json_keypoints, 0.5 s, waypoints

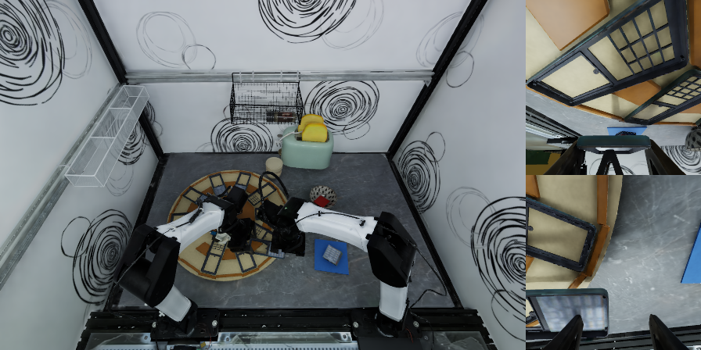R 203 -14 86, -2 -1 -100, -16 -99 2, 62. L 228 106 88, -8 -45 -89, 99 -17 0, 54. Camera -123 66 885, 64 0 -77, 0 -100 0
{"right": {"points": [205.6, -12.0, 206.4, 209.1, 27.1, 85.8, 196.3, -54.4, 87.2]}, "left": {"points": [237.9, 160.0, 194.8, 264.6, 99.8, 88.0, 192.1, 112.0, 88.3]}}

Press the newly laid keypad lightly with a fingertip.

{"right": {"points": [207.3, -14.8, 210.5, 212.8, 25.2, 90.1, 199.5, -56.5, 90.8]}, "left": {"points": [238.1, 159.6, 196.0, 259.3, 98.2, 90.3, 197.7, 108.8, 90.3]}}
